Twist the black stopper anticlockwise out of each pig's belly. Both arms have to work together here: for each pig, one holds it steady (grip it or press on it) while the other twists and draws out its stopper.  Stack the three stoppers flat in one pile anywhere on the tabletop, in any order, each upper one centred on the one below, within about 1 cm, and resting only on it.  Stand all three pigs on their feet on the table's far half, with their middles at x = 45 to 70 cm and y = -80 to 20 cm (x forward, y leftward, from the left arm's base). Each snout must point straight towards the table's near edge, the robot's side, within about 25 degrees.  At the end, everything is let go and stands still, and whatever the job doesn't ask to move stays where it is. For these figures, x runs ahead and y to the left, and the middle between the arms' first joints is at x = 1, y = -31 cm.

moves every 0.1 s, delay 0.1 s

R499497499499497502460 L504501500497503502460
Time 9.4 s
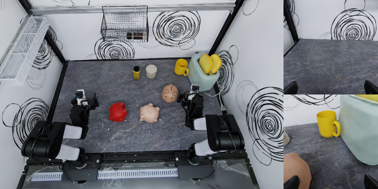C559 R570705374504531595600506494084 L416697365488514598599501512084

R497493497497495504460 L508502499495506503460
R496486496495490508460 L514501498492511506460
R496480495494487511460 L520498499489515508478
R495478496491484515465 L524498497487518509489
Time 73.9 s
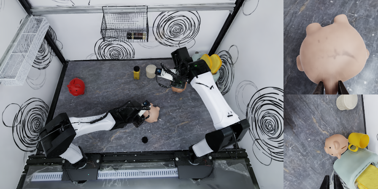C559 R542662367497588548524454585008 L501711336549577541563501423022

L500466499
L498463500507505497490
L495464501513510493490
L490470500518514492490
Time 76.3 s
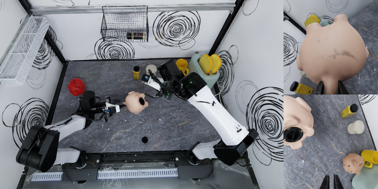C559 R518655347471582549538462584008 L475685344595515527511566426022

R468497472495507519500 L493478494519518492490
R469498472493507520500 L493475494520519492490
R472499476493507519500 L493477494519517493490
R472501479492507520500 L494479493517516494490
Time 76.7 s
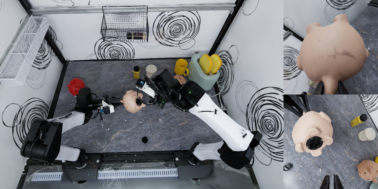C559 R507654335458579545546476585008 L472680346599506516506577437022

R474505483491506520500 L495483491514514495490
R478506487492505518500 L497487491511511496490
R480508495493504517500 L498491492507508497490
R482509500494504515500 L499493493504506498490
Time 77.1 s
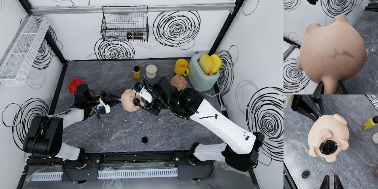C559 R503656330450576540551488585008 L471678345600502508503583444021

R483510502495503513500 L499494494502505498490
R486508504496502511500 L499495495502504499490
R489503504498502509500 L499496496501503499490
R491502506499502508500 L499497496
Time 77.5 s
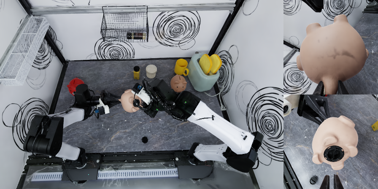C559 R498660329444574537552497585008 L471677345600501506503584446021

R492503506500502506500 L499498497
R493506507500502504500 L499498498
R493507507500502503500 L499498499
R494506508500502503500
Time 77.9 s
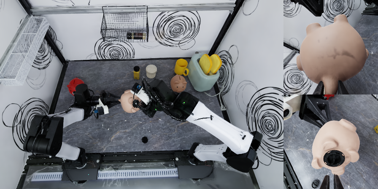C559 R497660330442573537552498585008 L471677344600500504502584446021

R495507507500502502500
R496507506499502502500
R497507506
R498508506
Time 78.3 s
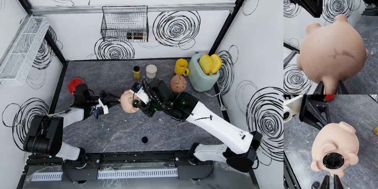C559 R496660330441572537552498585008 L471677344600500504502584445021

R498508505
R498507504
R499503503
R499500503
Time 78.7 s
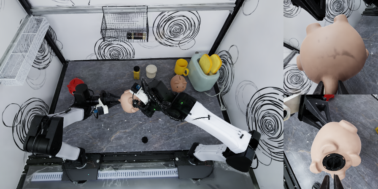C559 R496662331441572537553500585008 L471677344600500504502584445021

hold
hold
hold
hold
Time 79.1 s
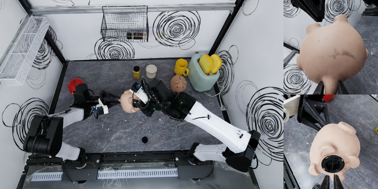C559 R495662332441572537553500585008 L471677344600500504502584445021

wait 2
R500504501499501501500
R499508502498502502500
R498511504497503503500
R497509504497503504500
R496503504498502504500
R495502503499501503500
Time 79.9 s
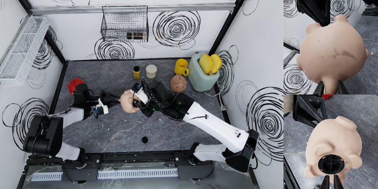C559 R495666333441572536556504583008 L471677344600500504502584445021

R493502503
R495502502
R495504503
R495504503
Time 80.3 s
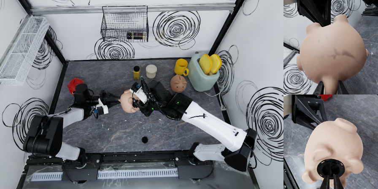C559 R494667333440572536556505583008 L471676344600500504502584445021

R495503502
R497502501
R498500500
hold
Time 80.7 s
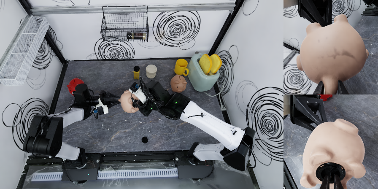C559 R493668334440571536556505583008 L471676344600500504502584445021

hold
hold
R498501500
R497502501
R496504502
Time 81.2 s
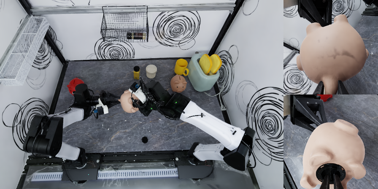C559 R493668334440571537556505582008 L471677344600500504502584445021

R496505503
R495505503
R495505503
R496503502
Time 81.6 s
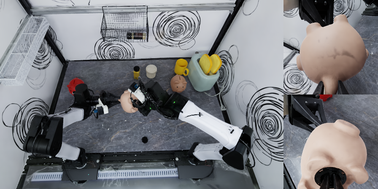C559 R492669335440571536557505582008 L471677344600500505502584445021

R498501501
hold
hold
R499500500500500500491
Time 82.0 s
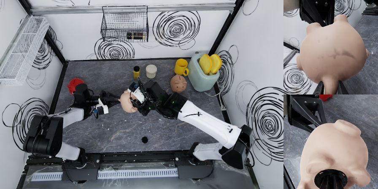C559 R491670335440571536557506582008 L471677344600500505502584445021

R499500500500500500491
hold
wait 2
R499500500513485492500
R499500500526470483500
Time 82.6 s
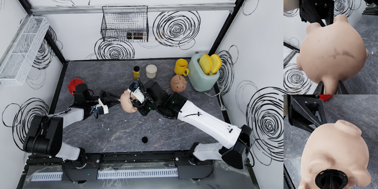C559 R491670335440571536555504583001 L471677344600500505502584445021

R499500500538457476500
R499500500545449471500
R499500500548444469500
R499500500550441468500
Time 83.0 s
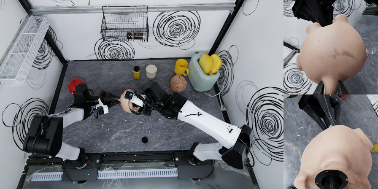C559 R491670336440571536504457590001 L471677344600500505502584445021

R499500500546446470500
R499500500542451473500
R499500500534461478500
R499500500527468482500
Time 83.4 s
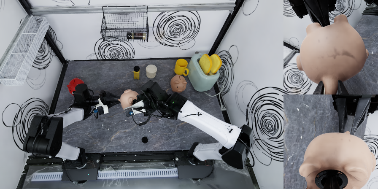C559 R492670336440571536460434563001 L471677344600500505502584445021

R499500500521476487500
R499500500517480489500
R499500500514484491500
R500500500513485492500
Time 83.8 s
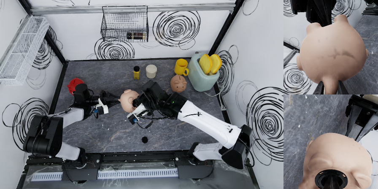C559 R492670336440571536442430541001 L471677344600500505502584445021

R499500500512486492500
R499500500511486493500
R499500500511487493500
R499500500511487493500
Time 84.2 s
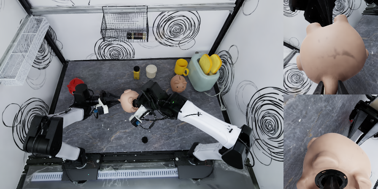C559 R492670336440571536433430526001 L471677344600500505502584445021

R500500500511487493500
R500500500511487493500
R500500500500500500500
R500500500500500500500
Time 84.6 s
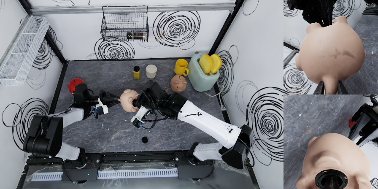C559 R492670336440571537429431517001 L471676344600500505503584446021

hold
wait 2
R501499499499501501500
R502497498498502501500
R505494496498502501500
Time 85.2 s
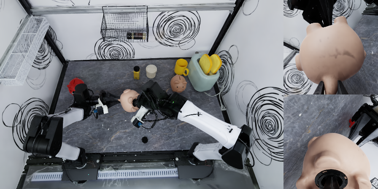C559 R492670336440571537430431518001 L471676344600500505503584446020

R507492495
R510488493
R514484490
R515482490 L499502501495499500490
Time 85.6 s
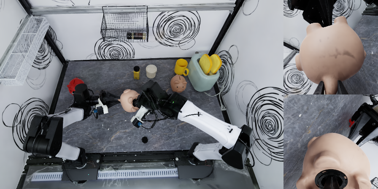C559 R492669336440571537430431519001 L471676344600500504502584445020

R515481490 L498504503491498500490
R515480491 L496507505484496500490
R515481491 L495511506478494501490
R515482492498501500500 L494514506473493501490
